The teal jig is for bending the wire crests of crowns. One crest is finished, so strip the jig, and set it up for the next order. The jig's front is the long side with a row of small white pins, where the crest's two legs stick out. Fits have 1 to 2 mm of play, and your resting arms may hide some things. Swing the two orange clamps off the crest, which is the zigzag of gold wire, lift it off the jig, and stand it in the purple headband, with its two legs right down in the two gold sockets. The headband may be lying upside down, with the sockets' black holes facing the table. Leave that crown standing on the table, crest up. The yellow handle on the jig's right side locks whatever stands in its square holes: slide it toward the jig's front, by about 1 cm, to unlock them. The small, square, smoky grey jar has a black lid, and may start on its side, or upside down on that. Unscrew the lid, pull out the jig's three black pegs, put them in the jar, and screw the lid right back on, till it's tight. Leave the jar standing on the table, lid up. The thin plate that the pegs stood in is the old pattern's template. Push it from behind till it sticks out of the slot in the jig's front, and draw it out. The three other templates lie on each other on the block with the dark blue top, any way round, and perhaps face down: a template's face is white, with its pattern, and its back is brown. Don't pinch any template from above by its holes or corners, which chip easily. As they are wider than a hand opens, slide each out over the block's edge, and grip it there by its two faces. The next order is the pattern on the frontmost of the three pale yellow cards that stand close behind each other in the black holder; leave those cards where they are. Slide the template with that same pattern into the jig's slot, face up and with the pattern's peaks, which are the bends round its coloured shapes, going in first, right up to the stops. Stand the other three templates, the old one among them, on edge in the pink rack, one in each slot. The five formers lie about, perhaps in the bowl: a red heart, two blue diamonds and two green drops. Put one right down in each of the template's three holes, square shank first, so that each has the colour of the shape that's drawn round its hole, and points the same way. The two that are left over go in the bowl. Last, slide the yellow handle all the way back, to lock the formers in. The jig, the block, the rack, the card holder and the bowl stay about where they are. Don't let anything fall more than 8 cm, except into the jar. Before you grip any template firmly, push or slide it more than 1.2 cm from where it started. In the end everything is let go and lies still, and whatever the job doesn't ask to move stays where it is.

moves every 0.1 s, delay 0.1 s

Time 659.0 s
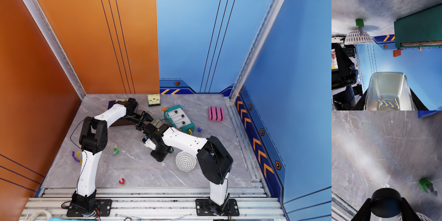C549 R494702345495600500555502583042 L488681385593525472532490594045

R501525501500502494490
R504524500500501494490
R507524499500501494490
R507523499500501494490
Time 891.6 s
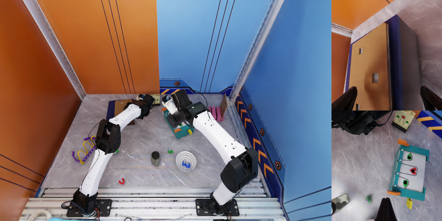C549 R510659381471582549575488565000 L442699428439560552573569506091

L501513499499501501500
L500513499
L501508500
L501507500
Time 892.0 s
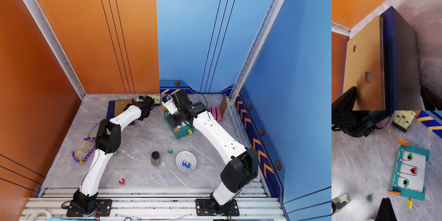C549 R510659381472582549575488565000 L442701427439559552572569506092

L502507500
L502507500
L502507500
L502507500
L502507499
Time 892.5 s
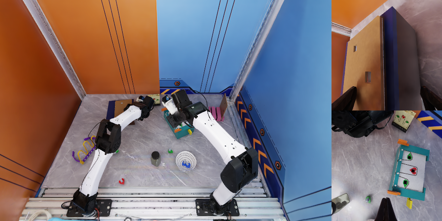C549 R510659381472582549575488565000 L442701427438559553572569507092

L502507499
L502506499
L502506499
L502506499
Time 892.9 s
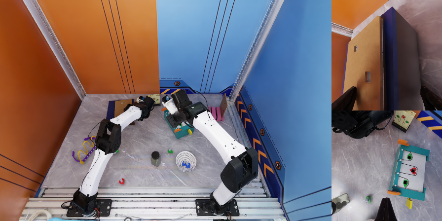C549 R510659381472582549575488565000 L442701428438557553571571507092

L502506499
L502506499
L502505499
L502505499
L502504499
L502504499
L502504499
L502504499
L502504499
L501504499
L501504499
L501504499
L502504499
L502504499
L502504498
L502504497500499498500
L502504493
L502504490
L502504487
L502504484
L503504481497499500500
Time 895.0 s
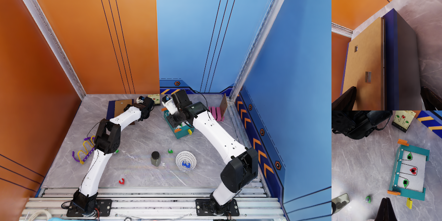C549 R510659381472582549575488565000 L442701427439557555572569509092

L503504479496499501500
L502503478496499501500
L502503477496499501500
L501502477496499501500
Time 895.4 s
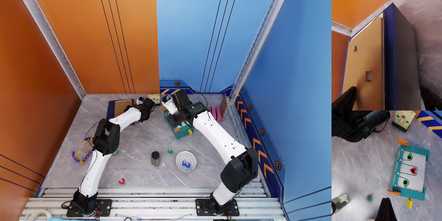C549 R510659381472582549575488565000 L443701424439558555572569508092

L501501478496499502500
L499502480495499503500
L497503481494499503500
L497494484495499503500
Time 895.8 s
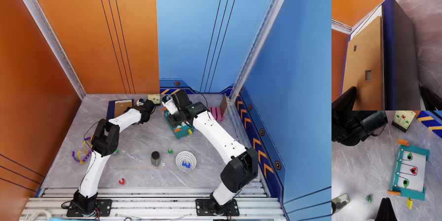C549 R510659381472582549575488565000 L443701421440558555572569507092

L497486485495499503500
L498478488497499502500
L499469491
L499462495502498501500
